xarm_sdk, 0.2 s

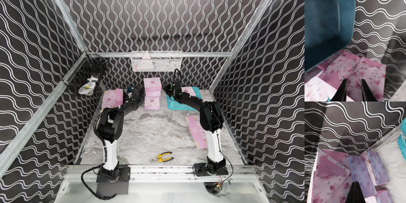R 605 -76 159, 84 34 -43, -20 -55 -81, 0. L 578 136 159, 90 -10 -41, 42 9 90, 24. Camera -60 72 799, 63 -3 -78, -5 -100 0
right.set_servo_cartesian([605.2, -75.8, 158.7, -117.8, -23.2, -56.4])
right.set_gripper_position(0)
left.set_servo_cartesian([578.0, 135.9, 159.5, 114.7, 7.3, 87.0])
left.set_gripper_position(218)

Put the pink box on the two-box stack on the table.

right.set_servo_cartesian([599.7, -67.0, 166.1, -121.7, -31.9, -53.1])
left.set_servo_cartesian([581.9, 126.8, 164.7, 115.9, 8.9, 89.7])
left.set_gripper_position(219)
